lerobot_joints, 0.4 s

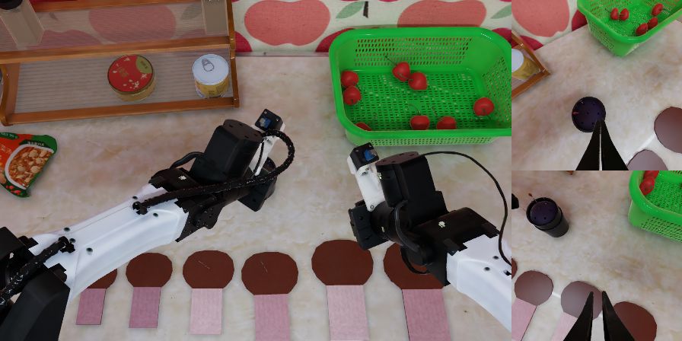R joints 21 79 47 -24 -1 0, 321 -177 110, 51 21 -83, 37 -93 0, 13. L joints -39 107 72 -10 -3 -2, 398 -10 121, 58 -42 -70, -59 -81 -1, 1. Camera 0 1 848, 48 0 -88, -1 -100 0
{"right_j1.pos": 21.0, "right_j2.pos": 78.8, "right_j3.pos": 47.4, "right_j4.pos": -24.4, "right_j5.pos": -0.6, "right_j6.pos": -0.3, "right_grip.pos": 13, "left_j1.pos": -39.1, "left_j2.pos": 107.0, "left_j3.pos": 72.3, "left_j4.pos": -9.6, "left_j5.pos": -2.7, "left_j6.pos": -2.2, "left_grip.pos": 1}

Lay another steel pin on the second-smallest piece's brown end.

{"right_j1.pos": 29.5, "right_j2.pos": 95.1, "right_j3.pos": 56.3, "right_j4.pos": -5.5, "right_j5.pos": -1.9, "right_j6.pos": -1.4, "right_grip.pos": 13, "left_j1.pos": -33.4, "left_j2.pos": 101.8, "left_j3.pos": 76.1, "left_j4.pos": -48.5, "left_j5.pos": -1.9, "left_j6.pos": -2.3, "left_grip.pos": 0}
